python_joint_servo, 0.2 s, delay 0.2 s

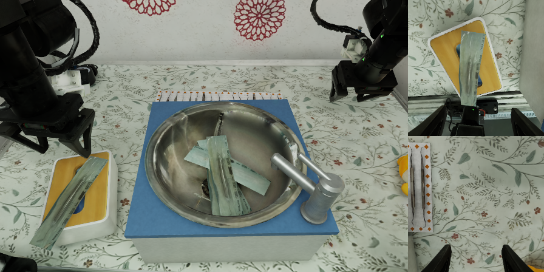R joints 0 105 85 -53 -1 0, 417 -308 120, 33 -1 -94, -1 -100 1, 59. L joints -13 77 73 -89 1 -7, 194 257 183, -3 0 -100, -12 -99 1, 72. Camera -71 13 486, 70 3 -72, 3 -100 -2
right.servo_j([-0.008, 1.836, 1.487, -0.928, -0.020, -0.006])
right.gripper.move(0.059)
left.servo_j([-0.230, 1.346, 1.283, -1.545, 0.013, -0.121])
left.gripper.move(0.072)

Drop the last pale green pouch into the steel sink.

right.gripper.move(0.060)
left.servo_j([-0.134, 1.291, 1.105, -1.399, 0.005, 0.047])
left.gripper.move(0.073)
